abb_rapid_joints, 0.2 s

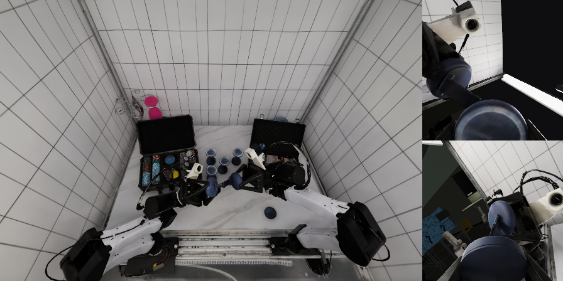R joints 32 74 39 81 -76 78, 135 -27 368, -37 92 17, 74 39 -54, 57. L joints -44 54 16 82 36 -116, 110 60 378, 2 -83 56, -7 55 83, 61. Camera -122 66 892, 64 -1 -77, -1 -100 0
T_ROB_R: MoveAbsJ [32.1,74.1,39.2,80.7,-75.6,78.0], vmax, fine, tool0;
T_ROB_R: g_MoveTo 57.4;
T_ROB_L: MoveAbsJ [-43.8,54.3,15.5,81.5,35.8,-115.6], vmax, fine, tool0;
T_ROB_L: g_MoveTo 60.9;

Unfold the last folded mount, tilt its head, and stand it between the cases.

T_ROB_R: MoveAbsJ [32.4,72.7,39.7,80.0,-74.5,77.1], vmax, fine, tool0;
T_ROB_R: g_MoveTo 16.5;
T_ROB_L: MoveAbsJ [-44.3,55.3,16.8,83.6,35.6,-115.7], vmax, fine, tool0;
T_ROB_L: g_MoveTo 19.7;
